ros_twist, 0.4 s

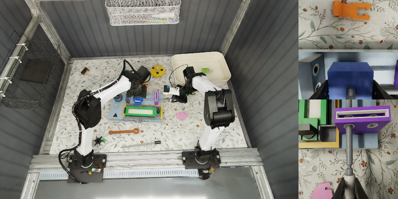R 325 -181 74, 3 51 -86, 100 -9 -2, 16. L 363 28 89, 27 -2 -96, -9 -100 0, 60. Camera -182 -48 959, 50 1 -86, -3 -100 -3

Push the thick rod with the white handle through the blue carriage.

right_twist: {linear: {x: 0.002, y: 0.026, z: 0.001}, angular: {x: 0.00, y: 0.00, z: 0.00}}
right_gripper: {position: 0.012}
left_twist: {linear: {x: 0.000, y: 0.000, z: -0.002}, angular: {x: 0.00, y: 0.01, z: 0.01}}
left_gripper: {position: 0.058}
